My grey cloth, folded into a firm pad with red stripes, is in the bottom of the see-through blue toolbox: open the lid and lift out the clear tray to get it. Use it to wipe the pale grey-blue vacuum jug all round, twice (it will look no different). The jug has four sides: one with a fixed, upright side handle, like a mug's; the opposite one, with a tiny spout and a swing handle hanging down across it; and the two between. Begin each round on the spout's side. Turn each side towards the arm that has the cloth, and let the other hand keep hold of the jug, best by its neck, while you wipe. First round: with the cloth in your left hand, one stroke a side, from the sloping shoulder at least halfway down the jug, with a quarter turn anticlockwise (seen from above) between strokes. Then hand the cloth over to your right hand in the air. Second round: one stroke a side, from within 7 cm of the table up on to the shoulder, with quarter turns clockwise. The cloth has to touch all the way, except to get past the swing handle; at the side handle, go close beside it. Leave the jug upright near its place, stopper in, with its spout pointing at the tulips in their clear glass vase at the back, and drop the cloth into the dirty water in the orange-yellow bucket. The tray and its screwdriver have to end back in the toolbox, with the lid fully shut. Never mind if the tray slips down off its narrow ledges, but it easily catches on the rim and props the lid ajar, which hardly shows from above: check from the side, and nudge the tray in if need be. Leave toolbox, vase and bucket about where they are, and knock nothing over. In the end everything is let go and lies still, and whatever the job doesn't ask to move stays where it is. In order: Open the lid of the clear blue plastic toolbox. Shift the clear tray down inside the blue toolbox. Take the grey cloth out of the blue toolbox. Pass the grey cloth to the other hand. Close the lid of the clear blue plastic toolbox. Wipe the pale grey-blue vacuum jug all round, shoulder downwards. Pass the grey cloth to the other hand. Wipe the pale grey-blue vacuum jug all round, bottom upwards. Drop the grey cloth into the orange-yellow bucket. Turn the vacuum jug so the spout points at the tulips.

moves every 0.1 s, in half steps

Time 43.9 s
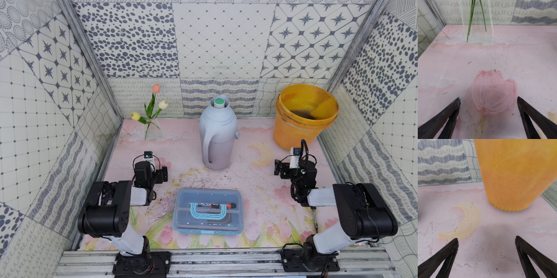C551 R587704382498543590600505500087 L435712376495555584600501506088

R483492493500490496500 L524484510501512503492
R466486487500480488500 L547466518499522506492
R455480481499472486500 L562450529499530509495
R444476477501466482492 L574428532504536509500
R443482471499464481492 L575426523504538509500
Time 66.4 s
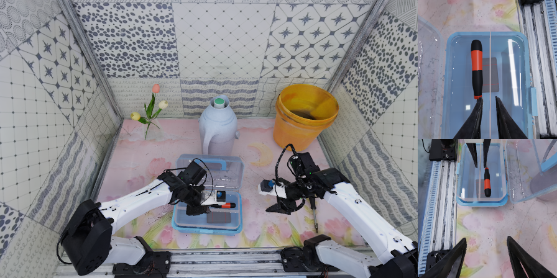C551 R551686324439579503504499600060 L499699323550586498495500400018

L500504496
hold
hold
hold
hold
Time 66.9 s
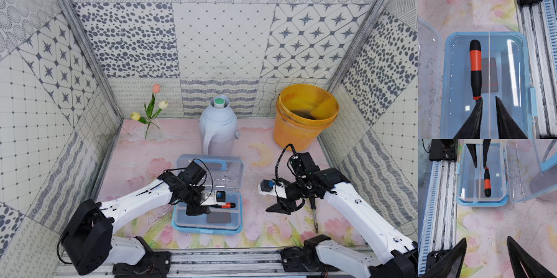C551 R551686324439579503504499600060 L499700322551586497494500400018

L498500499500500500482
L500500500500500500482
L500500500500500500494
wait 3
L498482496
L494462494499500502499
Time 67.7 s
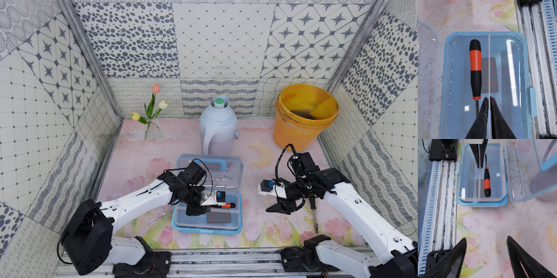C551 R551686324439579503504499600060 L499700322551586496494499400002

L498442496
L500422500503500499499
L504432505505500496499
L501452505505498496499
L499470502
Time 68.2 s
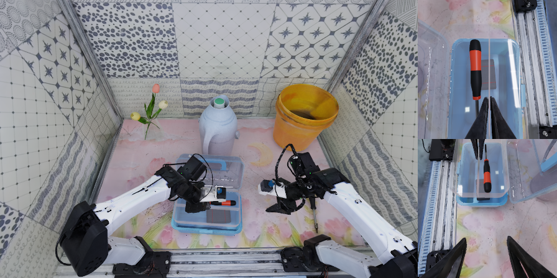C551 R551686324439579503504499600060 L498693322550587495494498400002

L500474500
L502472504505500496498
L506472506507500495498
L505474507507498495498
L506480506505498496498
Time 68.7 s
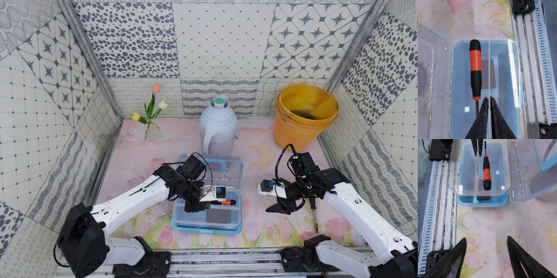C551 R551686324439579503504499600060 L498690322551586496494499400002

L502490504
hold
hold
hold
hold
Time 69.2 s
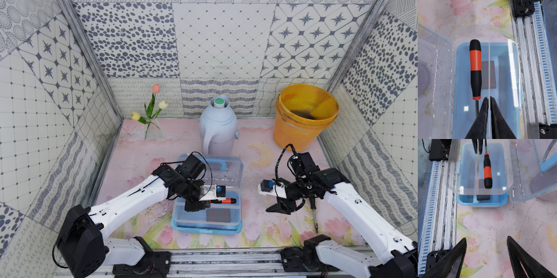C551 R551686324439579503504499600060 L498689322551586497495500400002

hold
hold
L471504495499506502498
L442504489499512502498
L444504486499512502498
L435504481498512499498
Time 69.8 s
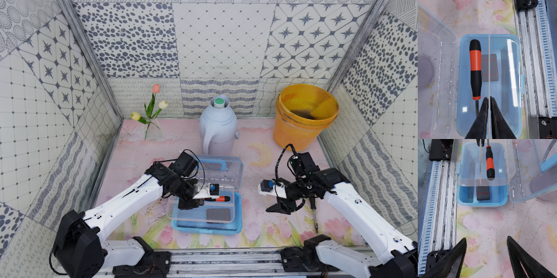C551 R551686324439579503504499600060 L492688324550587499495502400002

L430508473496514500498
R475508511501510494500 L421512473494514499498
R447516523504518489500 L418510473494514499498
R445516526504520489500 L441510470492516498498
R439520529505520487508 L445510468493516496498
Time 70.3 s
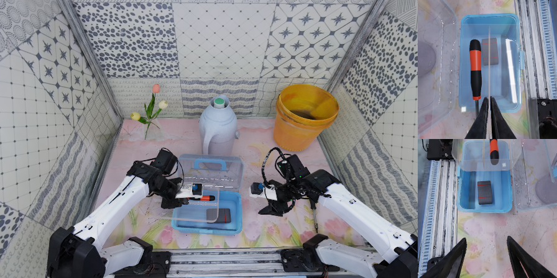C551 R543688323443582502504500600061 L477688325548587500494503400002

R434520526505518487508 L442510469491516495498
R440516520506512490505 L451508469491514495498
R434512517506510490500 L448508470491512495498
R428506521508508491500 L447504472492512493498
R432500521508506493500 L455504474492510493498
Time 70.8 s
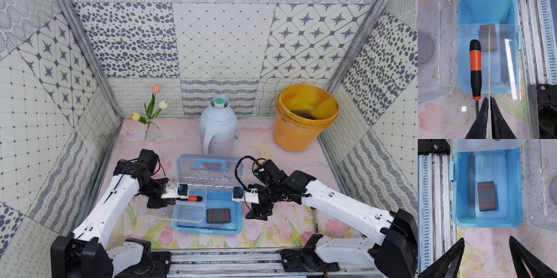C551 R532694321453588499504503600067 L465689325547588500494504400002

R428498521510506494507 L456502477492508493498
R432498521510506494507 L461502480492508493498
R428496516510502494500 L459500483491506492498
R447494520510504499500 L477498484493506492498
R456492521509506501500 L483498481492508491498
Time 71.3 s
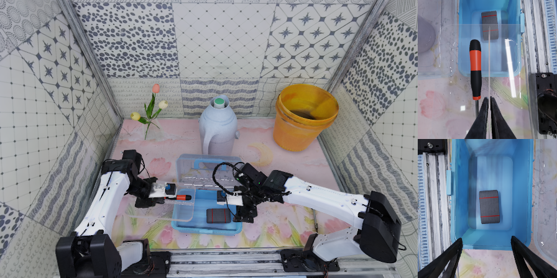C551 R522697320459591498502503600073 L455689326547588501494504400002

R458490520509506501500 L487498479492506491498
R453492517509504501500 L485498482492504491498
R456492516509502501500 L489498482492504491498
R462492517508504502500 L492498482491504492498
R464490518508504502500 L495498481489502491498
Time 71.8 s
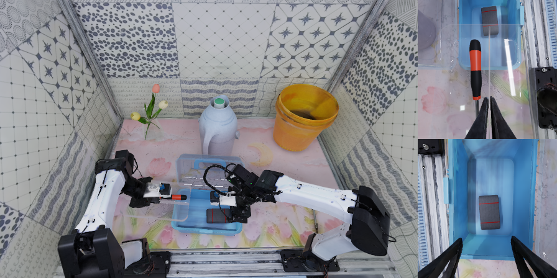C551 R517698320462592499502502600073 L451689326547588502494505400002

R465490517508502502500 L495498481489502491498
R464490514508502502500 L495500481489502491498
R467492513508502502500 L496500479489502491498
R473490514507502504500 L500500479489502491498
R478490515507502504500 L506498478489502491498
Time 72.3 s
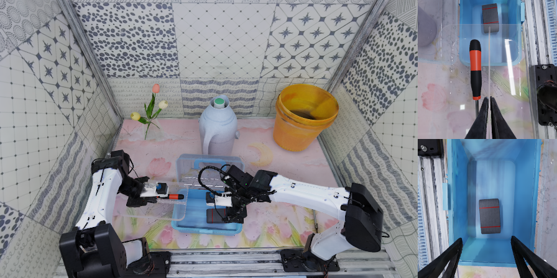C551 R514699320463593498502502600073 L448689326547588502494505400002

R481488517507504504500 L508498479489502491498
R481486517509504505500 L510500478489502491498
R481488517509502505500 L509500480489502491498
R482488515507502504500 L509500480489502491498
R483490513506502506500 L508500482491500492498
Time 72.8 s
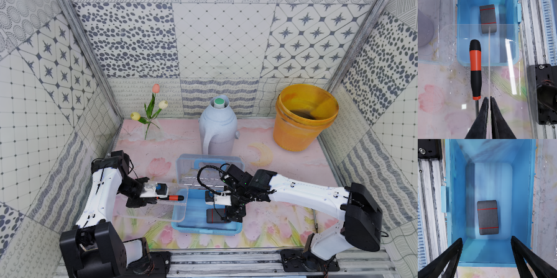C551 R513698321462593500503501600073 L448689325548588499493503400002

R488494509 L508498486494500494498
R494498503 L508498491496500495498
L506500494
L504500498
hold
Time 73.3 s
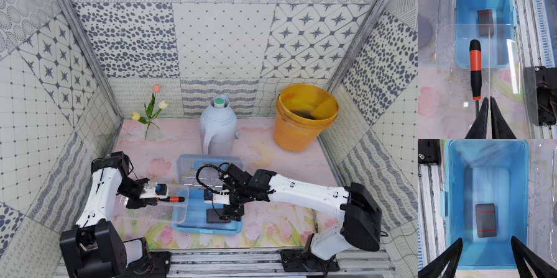C551 R512698322461592502503499600073 L449689324550587497493501400002

hold
hold
R495520504502500501500
R491540508503500502500
R494562506
R503578502500498496500
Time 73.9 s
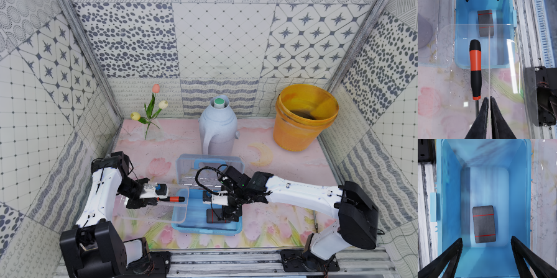C551 R511703323460592503504498600073 L449689324550587497493501400002

R505576499
R504562500500498496500
R504552500
R503534502
R507532500
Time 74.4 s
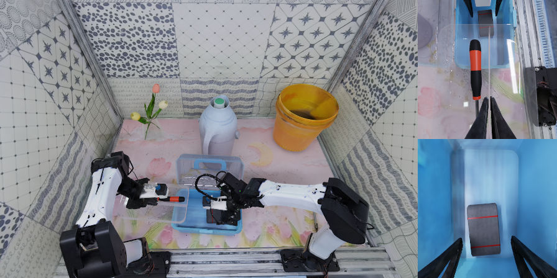C551 R511713323462592503504499600073 L449689324550587497493501400002

R508530498
R511532497500498496500
R512534495499498495500
R512532495499498495500
R515532495499498495500
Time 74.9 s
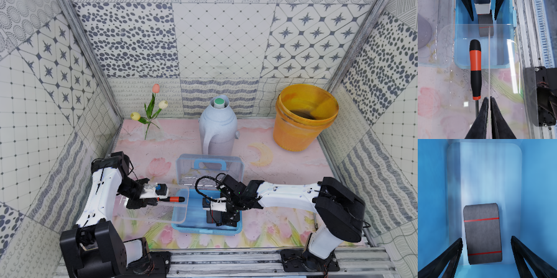C551 R511716323462593503504498600073 L449689324550587497493501400002

R515532495499498495500
R513526494499498495500
R512520495
R512514495
R512514495
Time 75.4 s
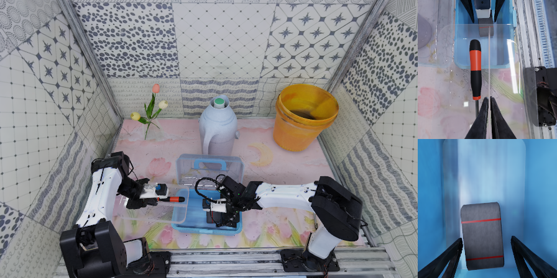C551 R511718323463593503504499600073 L449689324550587497493501400002

R513514494
R513514494
R512512495
R508508498
R505504499
R504502500
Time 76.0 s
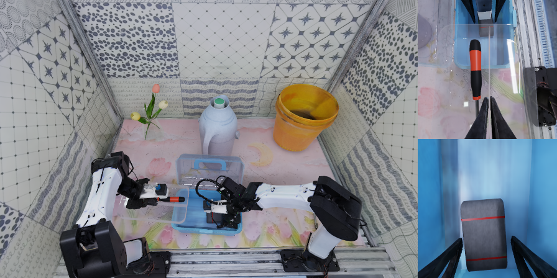C551 R512720322464593502503499600073 L449689324550587497493501400002

hold
hold
hold
R500500500500500500467
R501500498500500500467
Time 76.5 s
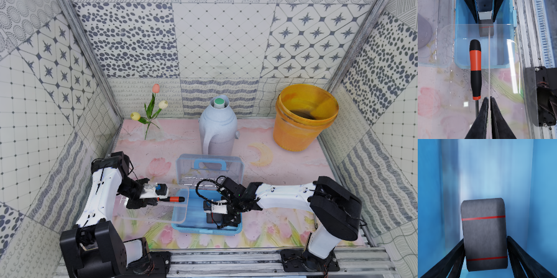C551 R512720322464593502502499600057 L449689324550587497493501400002

R501500498500500500481
R500500500500500500487
R500500500500500500487
R500500500500500500487
R510470494496500495490
R519440488493500492490
R511404493496500495490
R498378499501500503490
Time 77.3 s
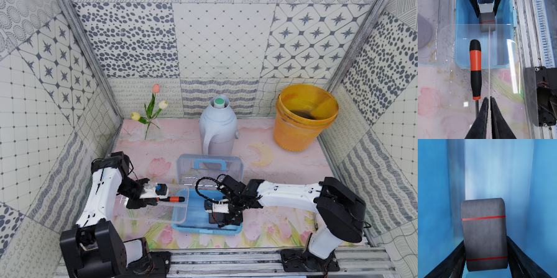C551 R514714321468595500502501600054 L449689324550587497493501400002

R487366506505500507490
R488370505503500506490
R497410501
R503448495
R508476491
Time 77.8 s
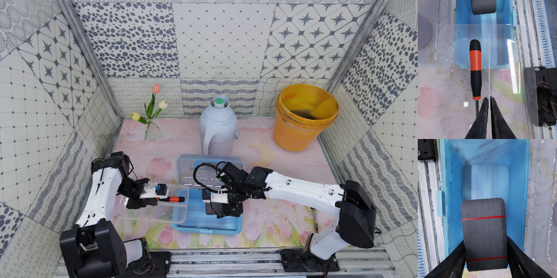C551 R512698323465594501502499600054 L449689324550587497493501400002

R504480493
R499478497
R496476500
R493476500503500506490
R492478502503500506490
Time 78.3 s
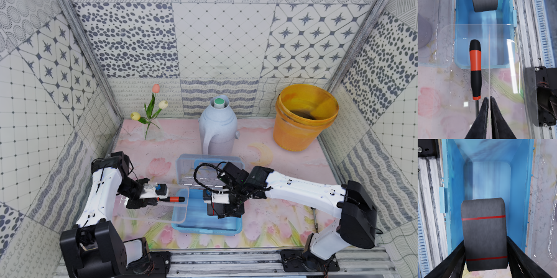C551 R513697322466594501502500600054 L449689324550587497493501400002

R493484500
R496494500
hold
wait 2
R525488493498498511490 L523500504500494500498
R551476488498496524490 L545500510499488497498
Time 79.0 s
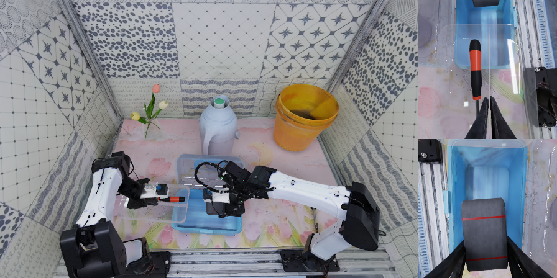C551 R514694322463593501502499600054 L451689324550587496494500400002

R566468483496494530490 L556498514501484498498
R572468484496496530490 L558494515504482498499
R567476481497494529490 L560490516505484496498
R573486478495494525490 L563490516505486496499
R550496481494494518490 L545490514505488496498
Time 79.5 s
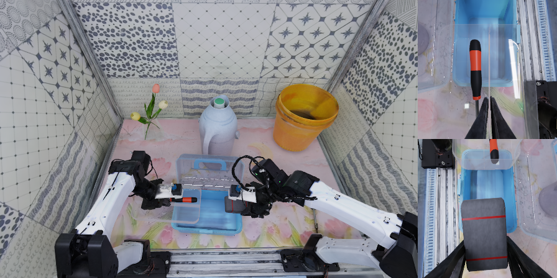C551 R530686320446584505506498600054 L462690324549587496495498400002

R551494476493492517490 L545490514506488494498
R558498469492490518490 L549490515506488494498
R575498463491492520490 L561490515507492495498
R581490476497502521490 L567488516508492493498
R575488486498508520490 L566488518510492494498
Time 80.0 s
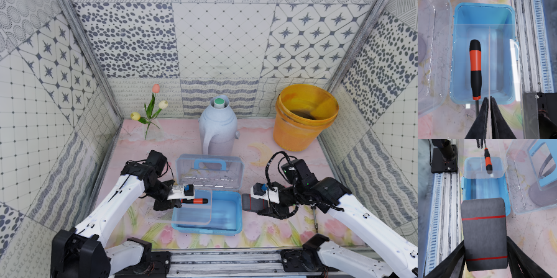C551 R544681320436576510512497599054 L473690322550587495496496400002

R570494495499512518490 L562488520510490494498
R544504491495504513490 L571490521512492495498
R519510483492494509490 L576492521512494495498
R500512479492488507490 L560492524511494497498
R496514484492490507490 L553496524509492496498
